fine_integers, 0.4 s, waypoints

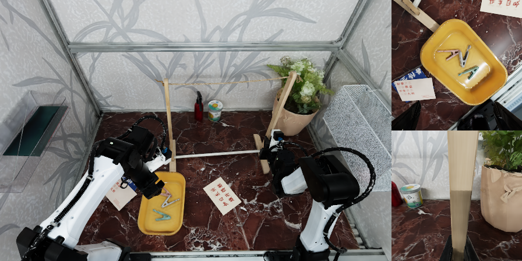R 454 -268 125, 100 2 -8, 2 -100 0, 13. L 215 204 202, 13 -15 -98, -74 -68 0, 92. Camera -123 50 886, 64 0 -77, -1 -100 0
45444,-26789,12531,-23021,-154,-21187,1312,21456,20376,20206,27880,-12246,2740,9212

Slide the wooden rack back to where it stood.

45451,-26900,12242,-23234,-50,-21182,0,22819,19237,18238,27885,-12137,2643,5083
